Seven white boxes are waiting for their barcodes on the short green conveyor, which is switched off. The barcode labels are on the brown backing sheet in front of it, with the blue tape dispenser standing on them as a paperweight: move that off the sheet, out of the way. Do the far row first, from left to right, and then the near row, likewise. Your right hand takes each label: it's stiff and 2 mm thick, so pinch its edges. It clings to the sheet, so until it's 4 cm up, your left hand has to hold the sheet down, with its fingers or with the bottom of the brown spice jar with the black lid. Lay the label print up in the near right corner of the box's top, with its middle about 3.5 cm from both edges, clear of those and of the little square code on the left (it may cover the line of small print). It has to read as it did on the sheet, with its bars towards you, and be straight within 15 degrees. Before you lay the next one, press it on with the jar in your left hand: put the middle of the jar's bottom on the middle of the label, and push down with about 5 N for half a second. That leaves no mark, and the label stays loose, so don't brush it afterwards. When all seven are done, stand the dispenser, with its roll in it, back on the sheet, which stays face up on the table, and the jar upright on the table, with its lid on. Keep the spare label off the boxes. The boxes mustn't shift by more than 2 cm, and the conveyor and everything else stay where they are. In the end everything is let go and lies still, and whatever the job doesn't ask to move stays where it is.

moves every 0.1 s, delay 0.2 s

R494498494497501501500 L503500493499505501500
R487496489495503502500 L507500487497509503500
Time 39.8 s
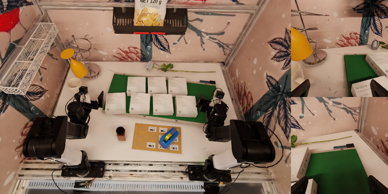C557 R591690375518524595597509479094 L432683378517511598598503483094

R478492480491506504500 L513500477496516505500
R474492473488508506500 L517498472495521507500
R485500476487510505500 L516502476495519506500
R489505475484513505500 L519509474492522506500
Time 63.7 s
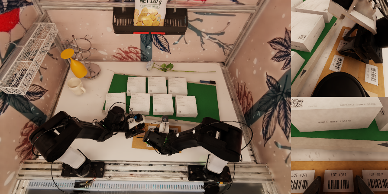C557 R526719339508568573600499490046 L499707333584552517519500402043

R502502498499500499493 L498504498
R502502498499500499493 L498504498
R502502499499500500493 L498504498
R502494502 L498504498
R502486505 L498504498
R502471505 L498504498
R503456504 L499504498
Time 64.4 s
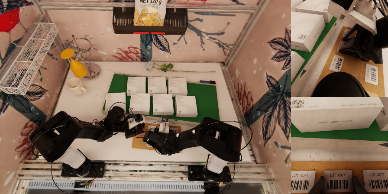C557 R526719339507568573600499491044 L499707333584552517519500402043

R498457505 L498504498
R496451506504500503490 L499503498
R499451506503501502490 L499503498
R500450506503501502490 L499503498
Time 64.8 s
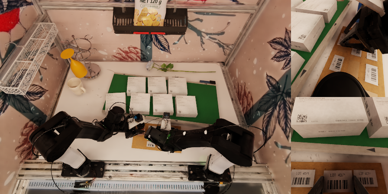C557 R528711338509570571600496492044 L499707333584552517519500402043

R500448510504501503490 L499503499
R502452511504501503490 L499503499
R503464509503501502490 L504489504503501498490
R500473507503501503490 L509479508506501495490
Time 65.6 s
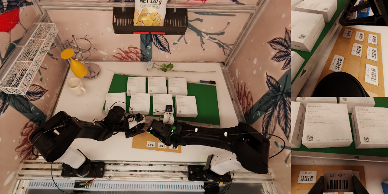C557 R530699339511571569599492492044 L499707334583554517520500402043

R494482507505501506490 L513451510510503490490
R496486506504501505490 L516449511511504489490
R498493504503501502490 L516450511511504488490
R499497503 L517450510511504488490
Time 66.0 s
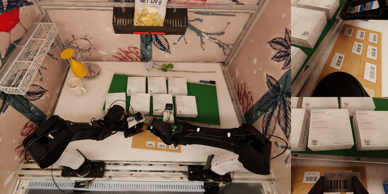C557 R529695340508570571600497492044 L498705334580557517522499403043

R498498502 L516450510512504487490
R499499502 L517448510512504487490
L517449511512504487490
L518451511513504487490
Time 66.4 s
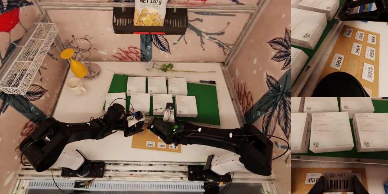C557 R529694341508569572600498491044 L497703334580558517522498403043

L517454511513504487490
L517456510512504487490
L517455511513504486490
L518455511513504486490
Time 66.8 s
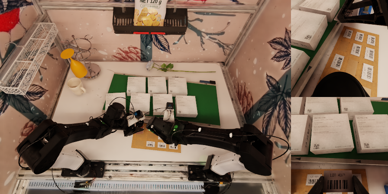C557 R529693341508568572600499491044 L497702334579559517523497403043

L517458510512504487490
L514467507510504489490
L509479504507503492490
L505489502504502495490
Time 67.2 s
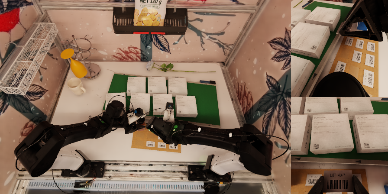C557 R529694341508569572600498491044 L500694336584551520521503402043

L503494501503501497490
L502498501
hold
L499502500
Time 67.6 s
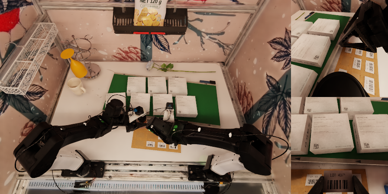C557 R529694341508569572600498491044 L502691337586546520519506402043

L498504500
L498505499
L498504499
L499505499
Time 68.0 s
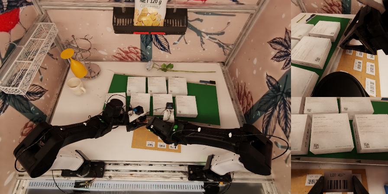C557 R529694341508569572600498491044 L502690337587546520519506402043

L498505499
L498504499
L498504499
L499504499
L499504499
L499503499
L499503500
L499502500
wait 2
R501500514 L493490502499497501490
R503499529500499500490 L487479504499495501490
R502499542 L481468510499492501490
R497497546500496502490 L478460517500490499490
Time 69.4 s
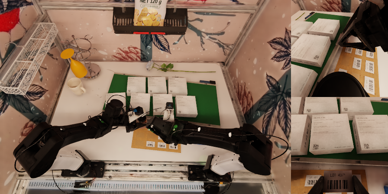C557 R531694345510568572599497489044 L500691336585548520520505402043

R491496546501493503490 L478460521499490500490
R488496535501493503490 L483471516498492500490
R484496535501493503490 L483482519497493501490
R479495538501493503490 L481488524497493500490
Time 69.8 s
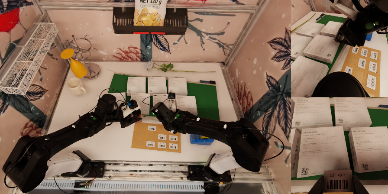C557 R534695359512569572599495487044 L493680342583547529531505405043

R478496544501493504490 L478488532498492500490
R483496536501494504490 L485488526500495499490
R477496533501494504490 L488488526500497499490
R470496532501494503490 L487489528500497498490
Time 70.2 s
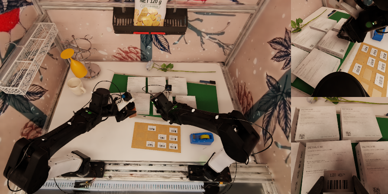C557 R530695370510569572599496490044 L485680351578551537541503409043

R464496537501495503490 L484489535500496498490
R471498528500496503490 L488488528501497498490
R470498524500496503490 L489488527501498498490
R468499522500496503490 L488487528501497498490
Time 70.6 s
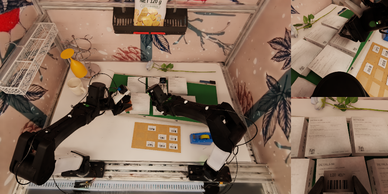C557 R521694381507568573600496494044 L479680360574552542548502412043

R461500524500496502490 L483488535501495498490
R469503517499497501490 L487488529501496498490
R468504515498496501490 L487489528501497498490
R465503515498496500490 L487489530500497498490
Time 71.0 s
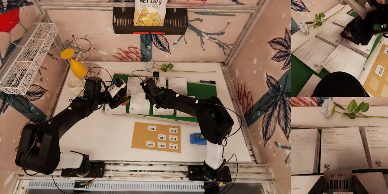C557 R513693390505566575600498494044 L474680369571553547554501416043

R458502519498496501490 L483489536500495498490
R466504514498497501490 L486490529501496498490
R473510508497497500490 L486490528501496498490
R480514505497498499490 L487490528500496499490
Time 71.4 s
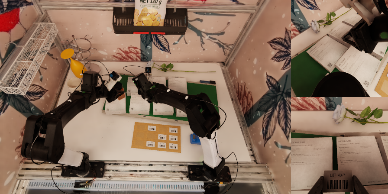C557 R502693397503566575600499496044 L468680379568553551560500420043

R480515506498498500490 L486489532501496499490
R481514505 L487490529501496499490
R485511502 L490492520500497499490
R488510501 L492493517
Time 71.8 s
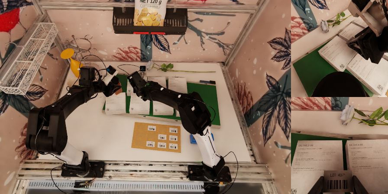C557 R497696400504567574600497498044 L463679387565554554564500423043

R491510500 L493492515500498499490
R492512499 L493492515
R492512500 L494493514501498499490
R492511500 L495493514
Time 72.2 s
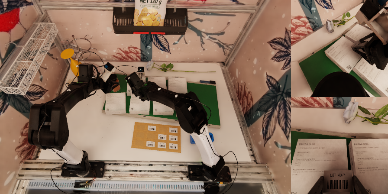C557 R496699400504568574600496498044 L461679391563554555566499425043

R491511500 L495493514501498499490
R491512500 L495492514
R492512499 L495492513501498499490
R493511499 L496492510
